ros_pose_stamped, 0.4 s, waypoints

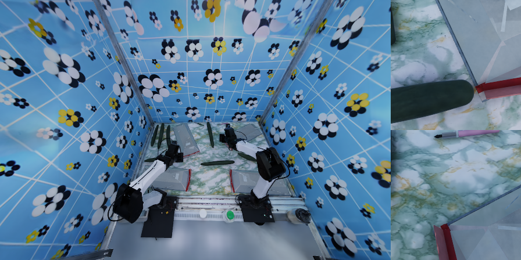R 467 -179 121, 78 -1 -63, 0 -100 1, 80. L 289 224 117, 58 -2 -82, -4 -100 0, 81. Camera -135 45 915, 65 3 -76, 1 -100 -4
right_pose: {position: {x: 0.4671, y: -0.1786, z: 0.1207}, orientation: {x: 0.903, y: 0.003, z: 0.430, w: 0.006}}
right_gripper: {position: 0.0804}
left_pose: {position: {x: 0.2890, y: 0.2235, z: 0.1165}, orientation: {x: 0.953, y: -0.020, z: 0.303, w: 0.006}}
left_gripper: {position: 0.0810}

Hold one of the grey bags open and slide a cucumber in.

right_pose: {position: {x: 0.5300, y: -0.0807, z: 0.1439}, orientation: {x: 0.929, y: 0.039, z: 0.368, w: -0.017}}
right_gripper: {position: 0.0712}
left_pose: {position: {x: 0.1750, y: 0.1399, z: 0.1651}, orientation: {x: 1.000, y: -0.021, z: 0.018, w: -0.011}}
left_gripper: {position: 0.0725}
